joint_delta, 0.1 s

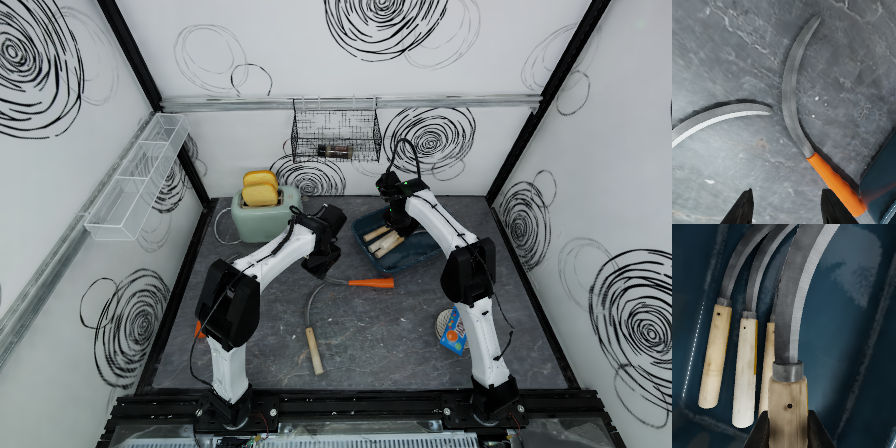R joints 22 136 132 -75 18 69, 484 -158 129, 29 -21 -93, -74 -67 -7, 21. L joints -33 110 91 -60 -3 -85, 349 90 120, 20 -8 -98, 77 -60 21, 40. Camera -125 61 883, 65 -1 -76, -1 -100 0

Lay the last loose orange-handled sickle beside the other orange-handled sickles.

R487527559461511518479 L465585605431513379501
